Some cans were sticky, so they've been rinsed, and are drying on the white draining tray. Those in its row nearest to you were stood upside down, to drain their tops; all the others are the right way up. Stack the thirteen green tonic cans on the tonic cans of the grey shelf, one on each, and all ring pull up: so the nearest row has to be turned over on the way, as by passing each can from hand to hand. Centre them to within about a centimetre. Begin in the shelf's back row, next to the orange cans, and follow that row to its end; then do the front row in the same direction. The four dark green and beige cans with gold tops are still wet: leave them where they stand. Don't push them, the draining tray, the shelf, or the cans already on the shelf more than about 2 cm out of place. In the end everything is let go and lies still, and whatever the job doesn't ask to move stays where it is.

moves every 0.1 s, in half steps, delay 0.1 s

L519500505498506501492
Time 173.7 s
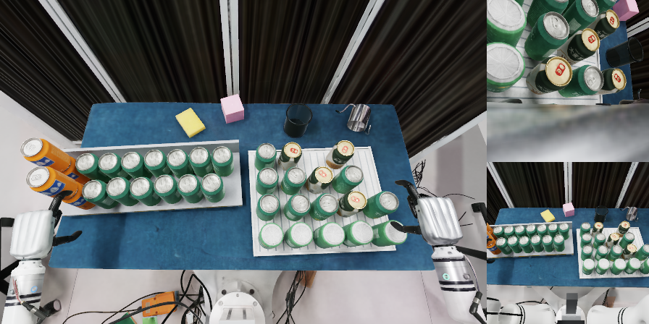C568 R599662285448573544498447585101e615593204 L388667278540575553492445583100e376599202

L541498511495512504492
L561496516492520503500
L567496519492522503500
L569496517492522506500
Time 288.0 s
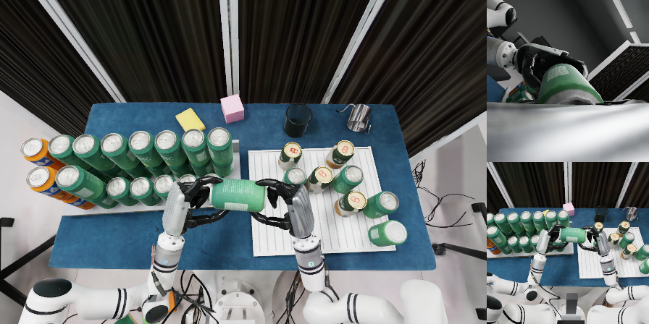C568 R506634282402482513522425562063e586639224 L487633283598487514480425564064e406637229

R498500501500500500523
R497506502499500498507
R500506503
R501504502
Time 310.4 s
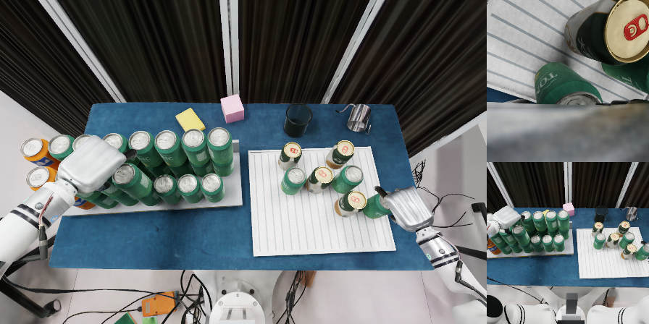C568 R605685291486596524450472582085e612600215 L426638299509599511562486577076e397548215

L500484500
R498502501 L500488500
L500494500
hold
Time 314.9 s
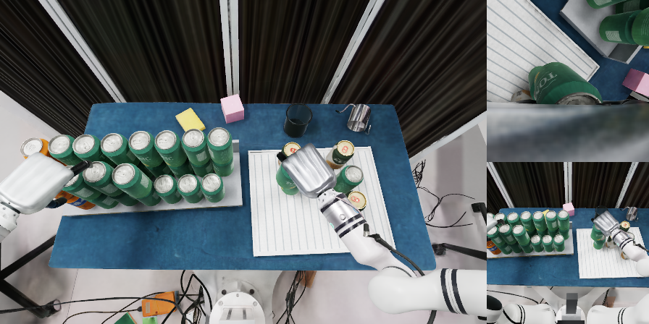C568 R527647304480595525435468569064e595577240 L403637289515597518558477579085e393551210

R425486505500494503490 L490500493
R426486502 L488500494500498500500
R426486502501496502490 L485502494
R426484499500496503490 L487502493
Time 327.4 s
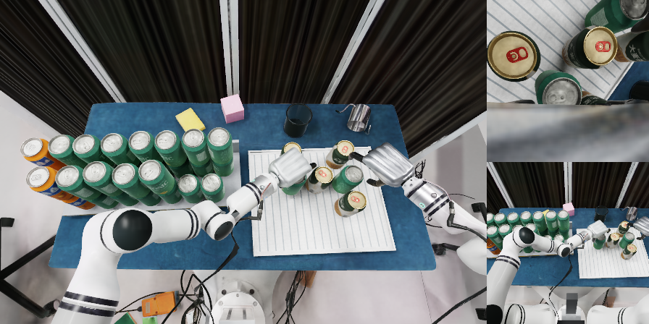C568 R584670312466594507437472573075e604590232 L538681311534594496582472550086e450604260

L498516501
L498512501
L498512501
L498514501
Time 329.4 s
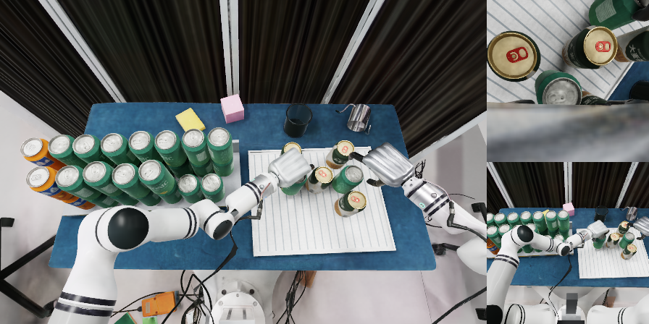C568 R584670312466594507437472573076e604590232 L537674310532595495583474550062e448596261

L474392495501498494490
L458416495
L452436497500498497490
L442454497500496497490
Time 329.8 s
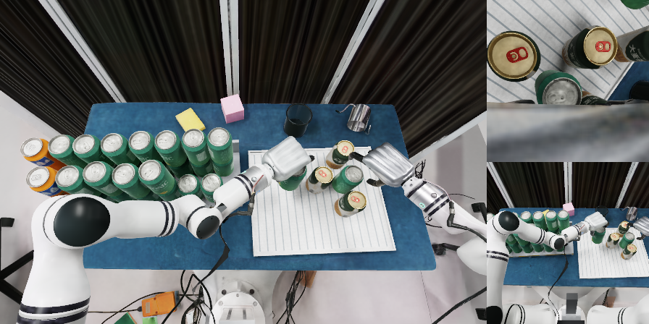C568 R584670312466594507437472573076e604590232 L529658308533594494582474551062e440582261

L439458496500496497490
L439462496500496497490
L439462496502494496490
L438464495502494496490
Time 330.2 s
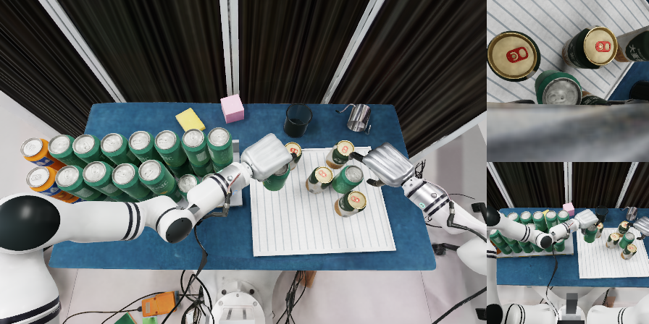C568 R584670312466594507437472573076e604590232 L516652306535594494580474554062e429574258

L438466495503496498490
L436468496503494498490
L436470496503494498490
L436472496503494498490
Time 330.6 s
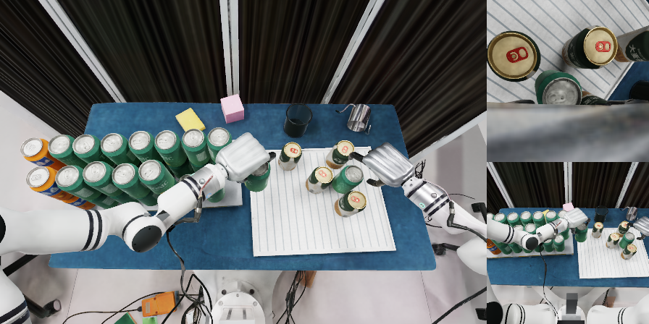C568 R584670312466594507437472573076e604590232 L503648304535593495578473557063e418569253

L436472496503492498490
L435474494503492498490
L435474494504494499490
L434478496503492500490
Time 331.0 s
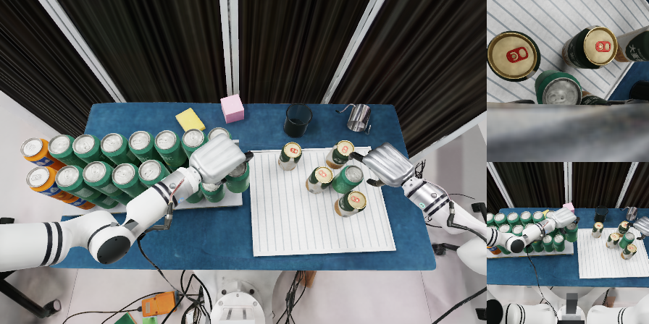C568 R584670312466594507437472573076e604590232 L490644302536593497575473560063e409565247

L434482496503490500490
L434486496503492500490
L435486497504492499490
L437490500506492501490
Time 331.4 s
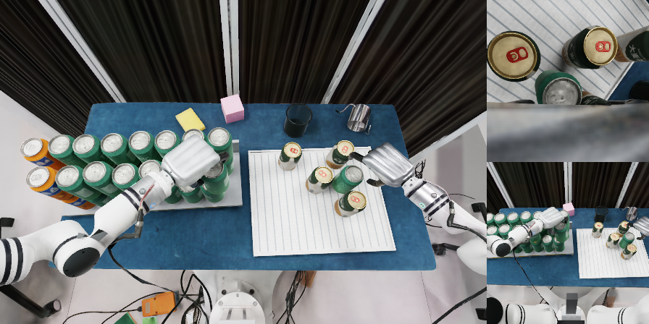C568 R584670312466594507437472573076e604590232 L476643300535594500571473565063e402562239

L443492501504492502490
L448496502504492502490
L454500503503492500490
L474498502
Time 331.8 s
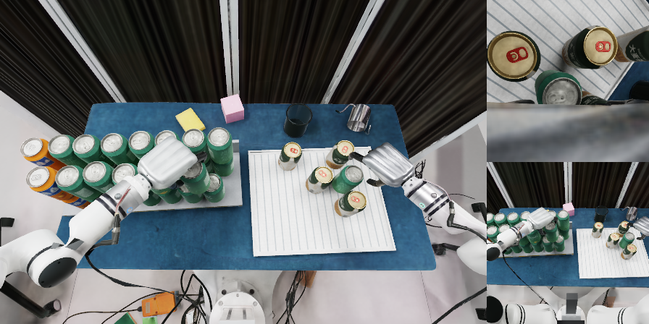C568 R584670312466594507437472573076e604590232 L466643300534594503568474568063e398561234

L482500506
L480502507504498499490
L479504509
L489506506
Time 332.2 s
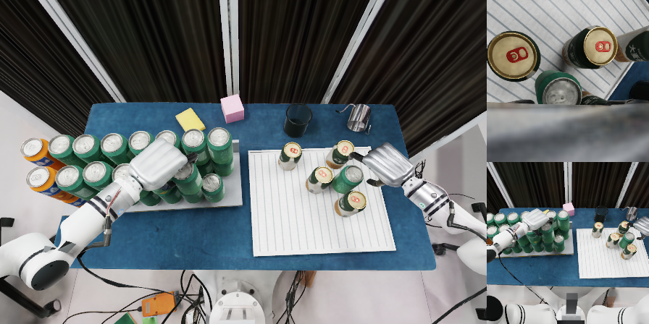C568 R584670312466594507437472573076e604590232 L460646300533594504567474570063e396562233

L495506506
L494506505
L496502505
L498504504
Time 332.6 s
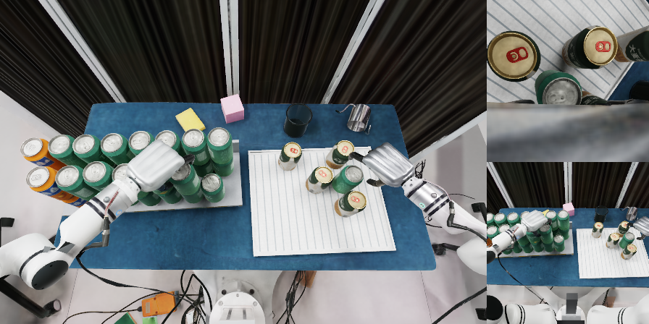C568 R584670312466594507437472573076e604590232 L459648301533594504567474570063e395564233

L499504506
L499504506
L501500504
hold
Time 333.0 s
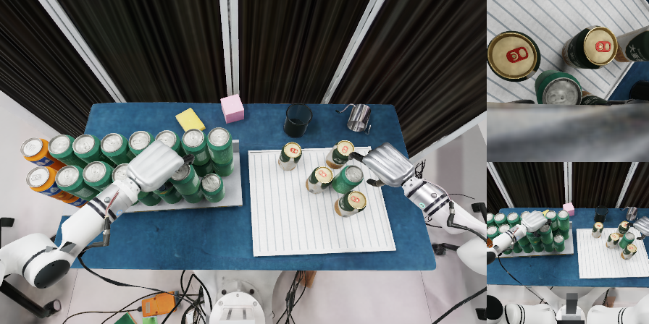C568 R584670312466594507437472573076e604590232 L459649301534594505567473569063e394566234

hold
hold
R500516500500500500512 L500498500501500502527
R500532500500500500512 L500498500501500502527
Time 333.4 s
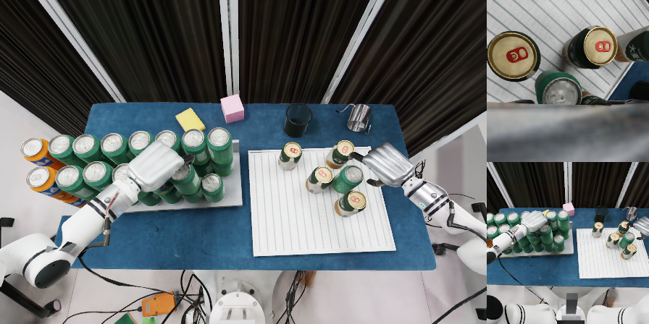C568 R584671312466594507437472573080e604592232 L459649301533594505567473569063e394566234

R499542498499500498508 L500500500500500500520
R499540498 L500500500500498500506
R499538498
R499536498
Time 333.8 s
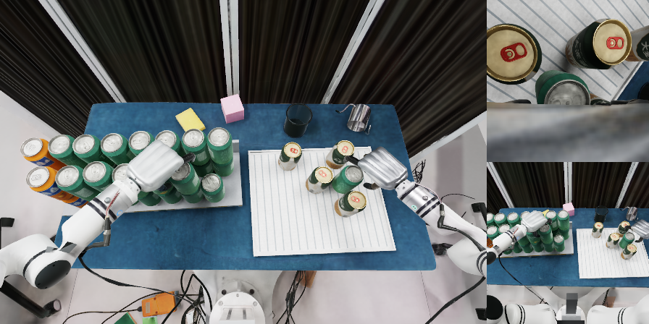C568 R584679312467594507437473573085e604598233 L459649301533594505566473570076e394565234

R499528498 L500482500
R499522498 L500464500
R500514500 L500456503
R500510500 L500464500
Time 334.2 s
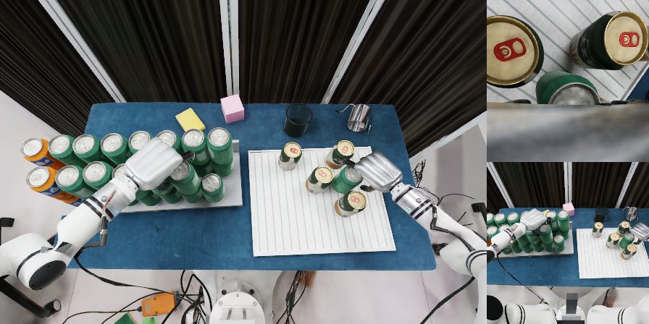C568 R583684312467594507437473573085e603603233 L459644301534594505566473570076e395562232

R502506499 L500472500
R500504497 L500478500
R499504498 L498480501
L498484501
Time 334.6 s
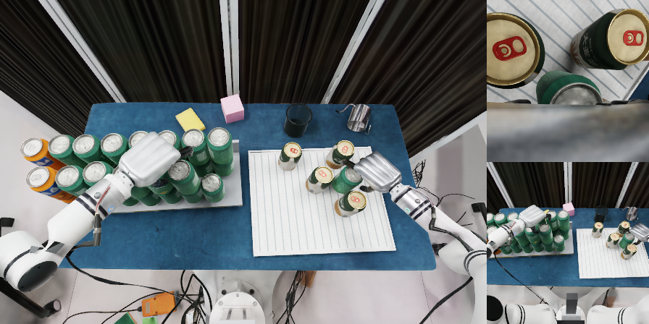C568 R584684312467594507437473573085e603604233 L459639301534594505566473570076e396557228

L500484500
R502504499 L502484499
R502504499 L502484499
L502490499
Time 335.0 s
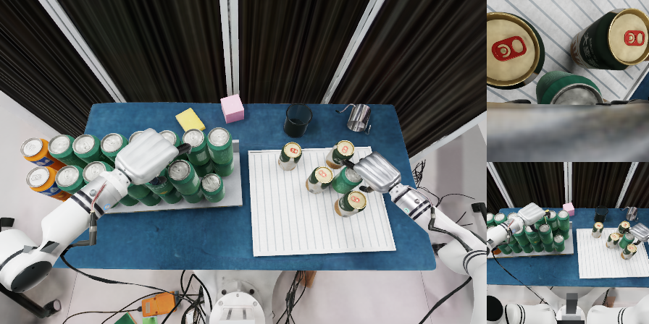C568 R584685312467594507437473573085e603604233 L458636301534594505566473570076e397555227

L502496499
hold
hold
hold
R500500500500500500460 L502500499500502500512
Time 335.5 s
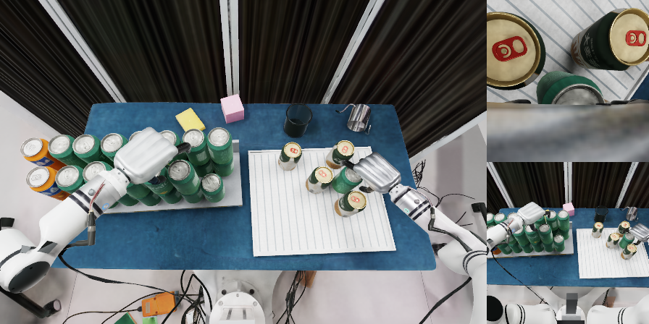C568 R584685312467594507437473573085e603605233 L458635301533594505566473570076e397554226

R500500500500500500460 L502500499500502500512
R500500500500500500460 L497500502500500500506
R500502500498500501460
R500502500498500501460
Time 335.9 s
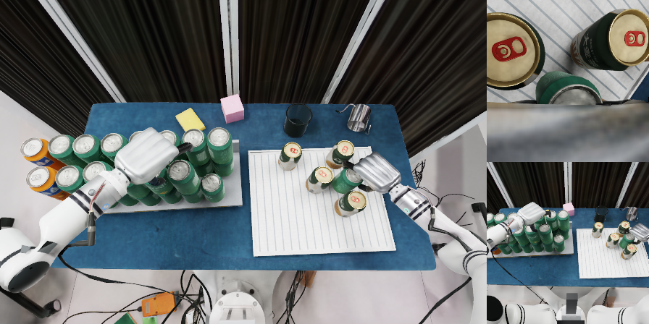C568 R584685312466594507437472573063e603604233 L459635301534594505566473570085e397554226

R500502500500498500460
R499480498 L491496495500498500500
R500460500 L480492490501496502500
R501432504 L471492485501496502500
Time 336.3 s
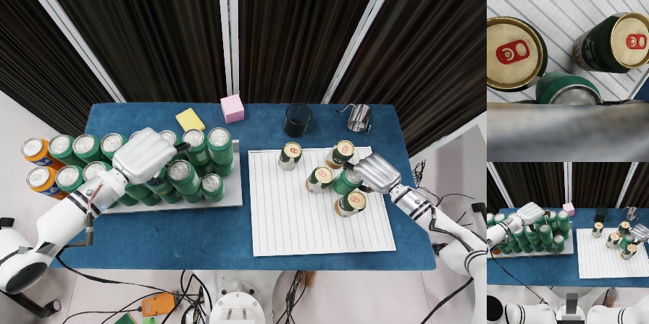C568 R583683311467594505436474573063e603600233 L457635300533594506566473570085e397553224

R500416510 L467494483501496502500
R500420510 L465494484
R500420513507502500490 L465496487503496500500
R497418512506504498490 L461500489504494502500
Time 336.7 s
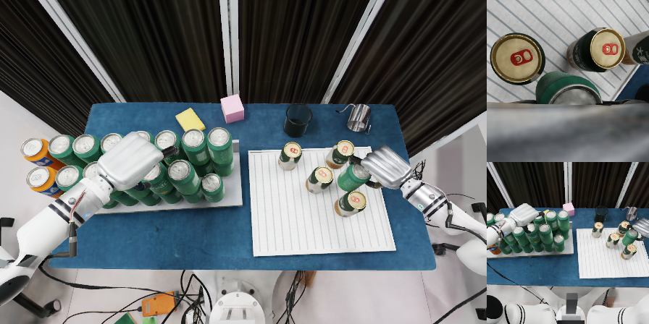C568 R584669311468595505436474573063e604588232 L450633298532594508564472571085e396551219

R494412515506502498490 L462502487
R495440514507500500490 L477500490
R479448511507502500490 L471500495502496503500
R458444505 L463500491502496503500
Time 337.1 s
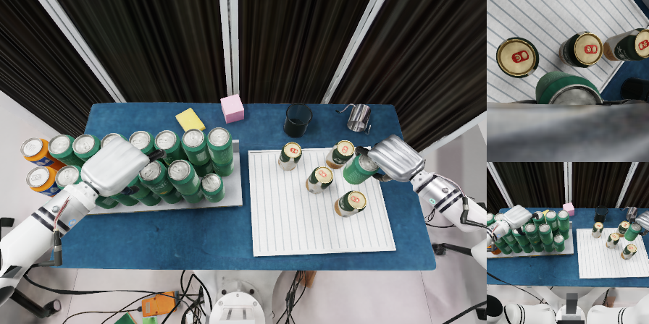C568 R582659311471595508437475573063e603577230 L444633296531595510563472573085e395551216

R459442509507500502490 L467502490
R456456509507500502490 L468500494502496503500
R447466503 L465500494
R430462504505498504490 L463502491501496502500
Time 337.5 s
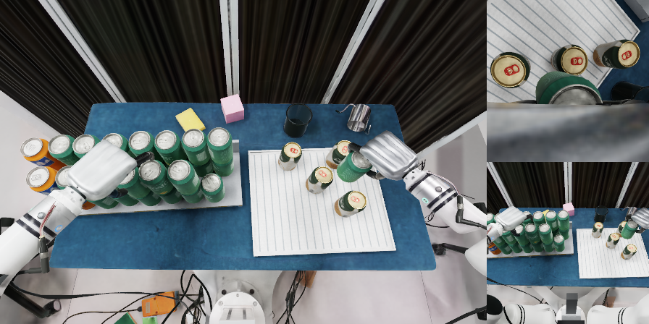C568 R572652311471595509437474573063e601569228 L437634294529595511562472574085e395550214

R430466504505500504490 L461502492502496503500
R430474501504500505490 L464502492502496503500
R429476499502498506490 L464502492
R430476501502498506490 L465502491501496502500
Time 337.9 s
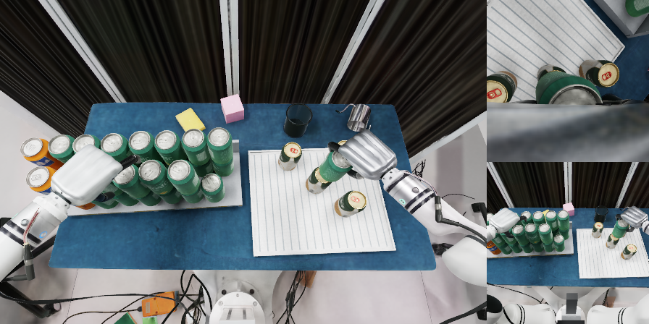C568 R558649310471595510436473572063e599565228 L430634292528595513561472575085e394550212

R428476502504498505490 L465502494
R427478501502498506490 L468502492503498500500
R428480498500498507490 L467502493504496502500
R429482499502496506490 L468504492
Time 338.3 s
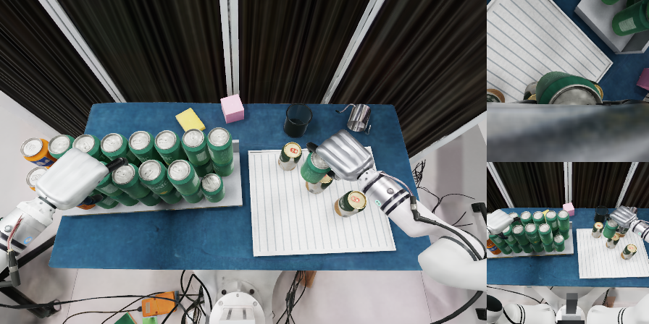C568 R545647308470595509435472571063e597564231 L423635291526595516559472576085e394550210

R427484501502496506490 L470502490501498502500
R426484499500498507490 L468502492
R425484497500498507490 L468502492501498502500
R428482498499496506490 L467502493502496503500
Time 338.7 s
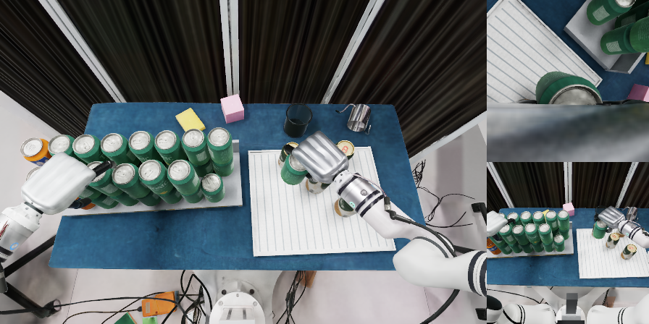C568 R531646306468595508433472569063e593564235 L417635289524596517558472576085e393550209

R426482499499496506490 L470504490
R426482499 L470504490
R425484497502498506490 L468502492501498502500
R426484499500498507490 L468502492501496504500
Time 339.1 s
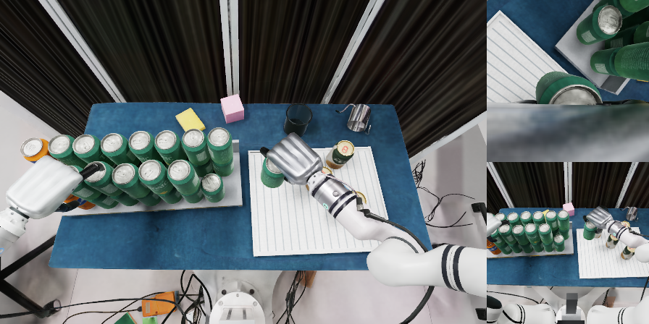C568 R516645304467594506432472568063e587564241 L410635287523596518557472577085e392551209

R429484499 L469502489
R428484498501498504490 L467502490501498502500
R426484499 L465502491
R429486499 L469504489501498502500
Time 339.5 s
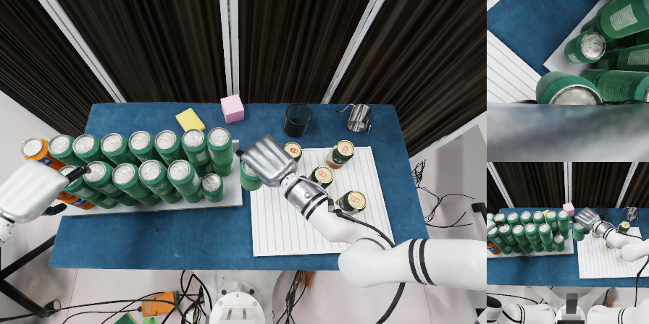C568 R503644302467594503431473567063e577564247 L404635285521596519556472578085e392552208

R429486499501500502490 L466502488
R432488500 L469502489501496502500
R434488503 L467504490
R442492507 L470502490501498502500
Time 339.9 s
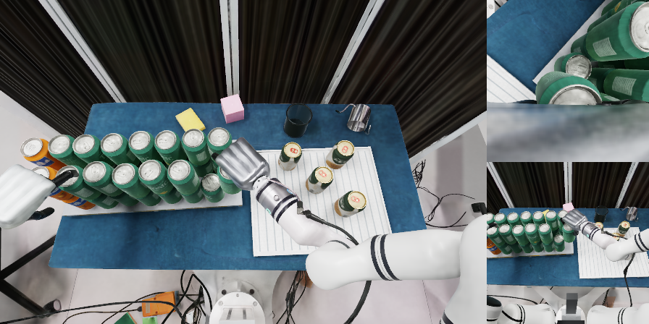C568 R490645301468595502430474567063e566565252 L397636284519596521555472579085e390553207

R449494509 L470502490
R469490512 L484502492500498500500
R474492512 L482504493
R474496515 L482502493501498502500
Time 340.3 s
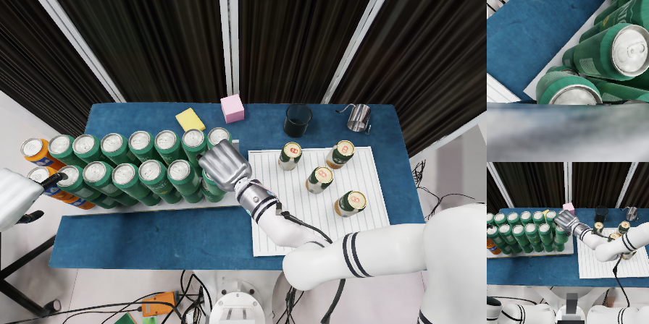C568 R483646301467595502430474567063e559566254 L392636282518596522555472579085e389554207

R474496512 L482502493
R481496512 L485502494
R486498511 L485502494
R487498510 L486502495500498500500
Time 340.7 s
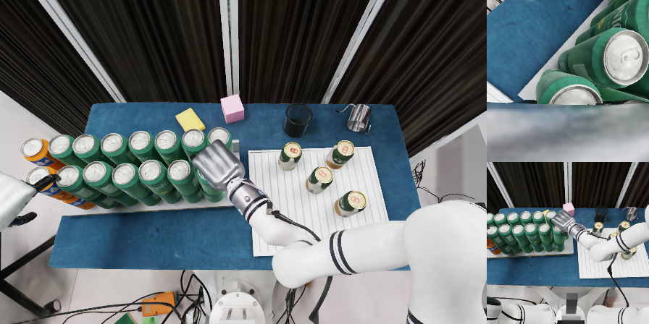C568 R479648301467594502430474566063e556568256 L388636281516596522554472579085e389555207

R490496510 L491502495
R494498512 L489502496
R494500512 L486502495501498502500
R496502511 L489502496
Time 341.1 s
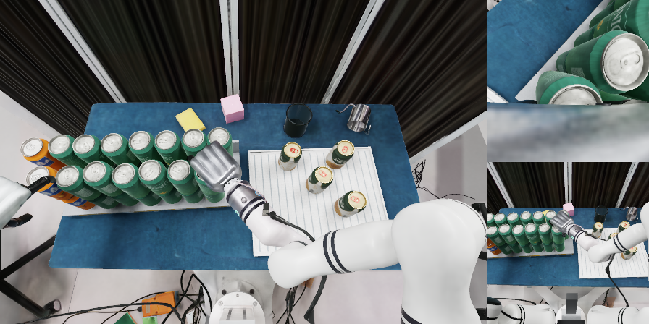C568 R478649301467594503430473566063e554570256 L386636280515596523554473580086e388556207

R499502508 L496500498
R502502506
R502502506
R502502506
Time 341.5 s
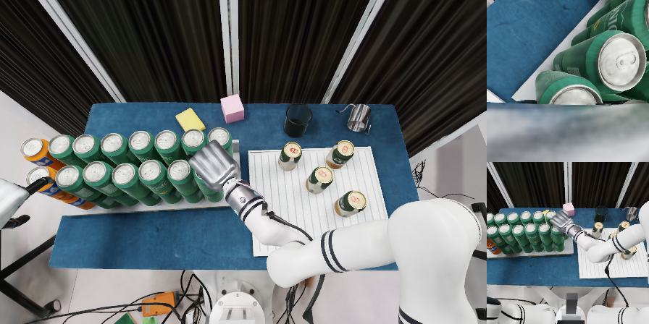C568 R477649302466594504430472566063e554571257 L386636280515596523554473580086e388556206

R501502504
R501502504
R502502503
hold
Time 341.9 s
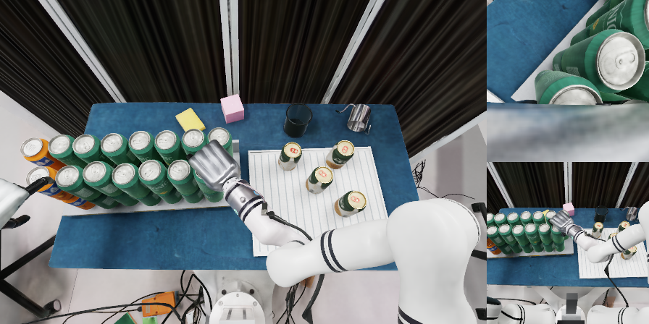C568 R477649302466594504431472566063e554571257 L386636280515596523554473580086e388556206

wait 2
R501500502499502498527
R501500502499502498527
R501502502500500500520
R498494501501498502506
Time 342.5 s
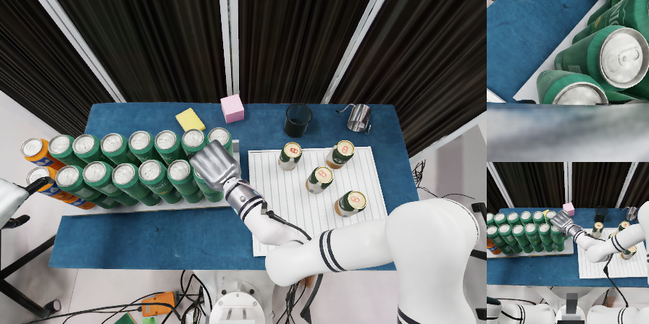C568 R478650302467594504431473567074e554571257 L386636280515596523554472580086e388556206

R498496501
R498494501
R498496501
R498480501
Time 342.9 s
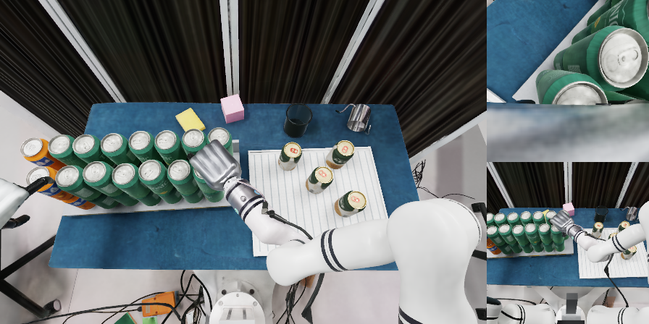C568 R478649302466594504431473567075e554570256 L386636280515596523554472580086e388556206

R497462500
R497440500
R499432498
R513430490
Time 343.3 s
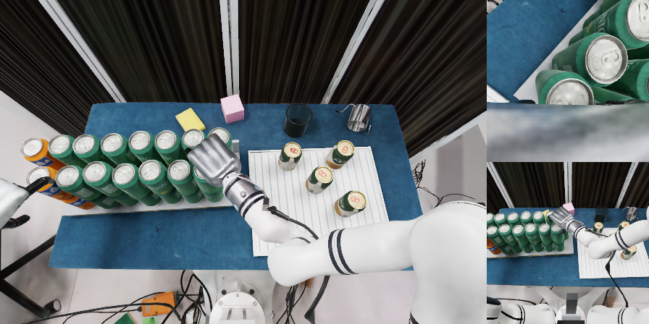C568 R478639303466594503431473567075e557562252 L386636280515596523554472580086e388556206

R524434479
R535448470
R540458467
R527482479
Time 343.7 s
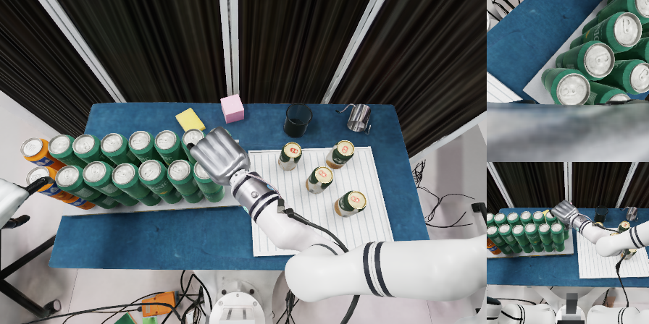C568 R484628297466594504431473567075e562553245 L386636280515596523554472580086e388556206

R509494495
hold
hold
hold
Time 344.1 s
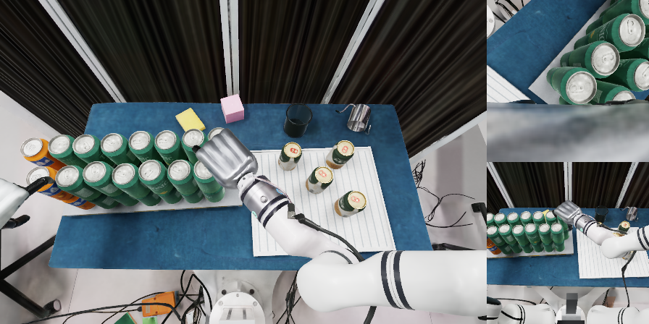C568 R485627297466594504431473567075e564551243 L386636280515596523554472580086e388556206

hold
hold
hold
hold
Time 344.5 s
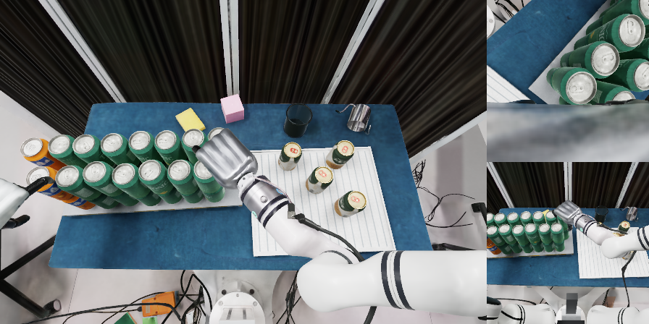C568 R485627297466594504431473567075e564551243 L386636280515596523554472580086e388556206

hold
hold
hold
hold
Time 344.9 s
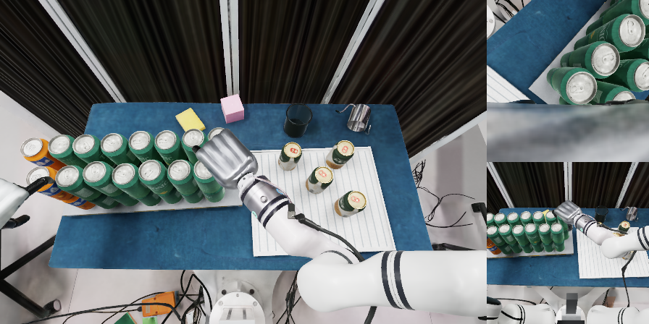C568 R485627297466594503431473567075e564551243 L386636280515596523554472580086e388556206

hold
hold
hold
hold
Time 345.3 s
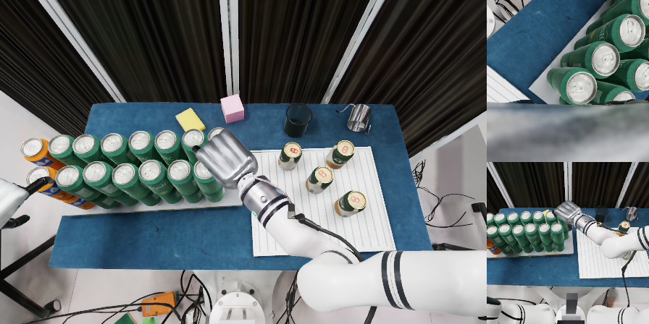C568 R485627296466594503431473567075e564551243 L386636280515596523554472580086e388556206

done
